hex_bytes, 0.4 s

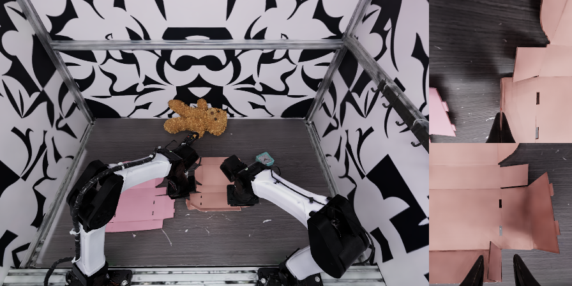R 101 781 363, 0 98 19, 100 0 2, 34. L -94 835 401, 20 98 -6, 97 -19 13, 0. Camera 878, 1 78 63, 100 -1 0

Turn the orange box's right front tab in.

8097FA7F58078077ECC92800800800800800800FFF
